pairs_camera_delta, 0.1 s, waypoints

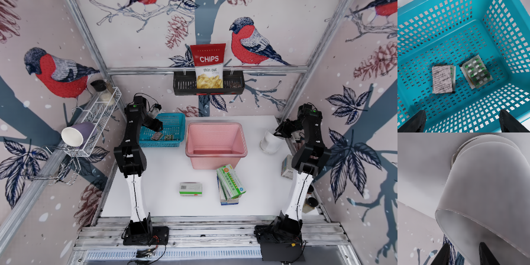R 476 -2 982, -37 27 89, -53 72 -45, 29. L -260 -37 977, 21 27 94, 88 36 -30, 76. Camera 886, 0 -65 -76

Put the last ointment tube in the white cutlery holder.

R: position x=-9 y=-28 z=-36 rotation rx=+1.6 ry=-0.2 rz=+3.7 grip=+1 | L: position x=+0 y=-1 z=+0 rotation rx=+0.0 ry=+0.0 rz=-0.1 grip=-1
